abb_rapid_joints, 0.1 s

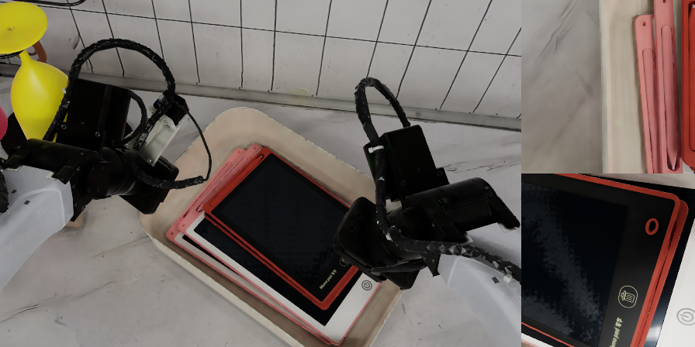R joints 24 129 116 -59 -9 49, 452 -66 87, 18 27 -94, -35 -88 -32, 10. L joints -7 126 101 -32 12 18, 541 205 76, 49 -28 -82, -49 -87 1, 3. Camera 160 24 766, 50 6 -86, 13 -99 1
T_ROB_R: MoveAbsJ [24.2,129.3,115.7,-59.3,-9.4,49.0], vmax, fine, tool0;
T_ROB_R: g_MoveTo 9.7;
T_ROB_L: MoveAbsJ [-6.9,126.1,100.7,-32.2,12.0,17.9], vmax, fine, tool0;
T_ROB_L: g_MoveTo 3.0;

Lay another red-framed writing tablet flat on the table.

T_ROB_R: MoveAbsJ [22.4,132.2,110.7,-55.6,-14.5,44.3], vmax, fine, tool0;
T_ROB_R: g_MoveTo 9.6;
T_ROB_L: g_MoveTo 0.0;
